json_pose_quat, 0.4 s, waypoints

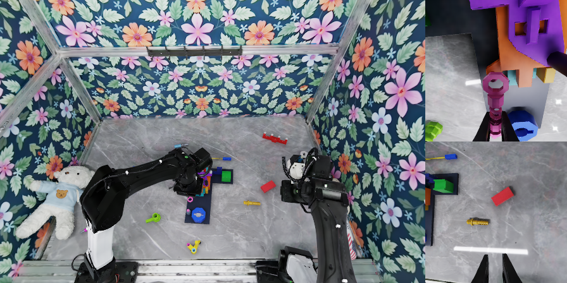R 218 -306 179, 45 18 -88, 0 -98 -20, 16. L 266 29 61, 2 -1 -100, -17 -99 1, 13. Camera -119 -67 883, 62 1 -78, 0 -100 -1
{"right": {"position": [0.218, -0.306, 0.179], "rotation": [0.099, -0.968, 0.025, -0.229], "gripper": 0.016}, "left": {"position": [0.266, 0.029, 0.061], "rotation": [0.006, 0.996, -0.084, 0.012], "gripper": 0.013}}

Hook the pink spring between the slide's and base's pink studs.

{"right": {"rotation": [0.099, -0.968, 0.025, -0.228], "gripper": 0.015}, "left": {"position": [0.262, 0.034, 0.047], "rotation": [-0.010, 0.997, -0.080, -0.001], "gripper": 0.000}}
